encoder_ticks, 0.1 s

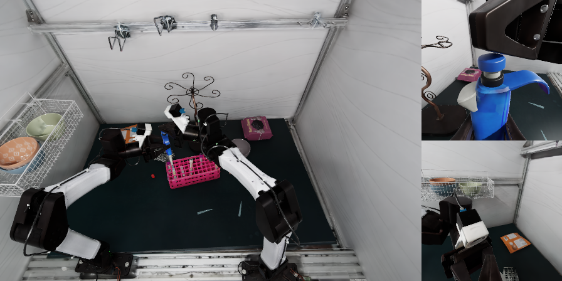R joints 35 102 89 11 -43 -4, 367 93 363, 21 98 -4, 98 -21 4, 0. L joints -9 87 54 26 60 7, 370 97 274, 34 -94 -5, -94 -34 -1, 32. Camera -112 -110 876, 64 5 -77, 6 -100 -1
2443,3214,3063,2171,1564,2003,0,1940,3039,2658,2348,2736,2130,32

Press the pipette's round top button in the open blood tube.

2446,3210,3047,2165,1578,2014,0,1939,3035,2657,2350,2739,2129,0
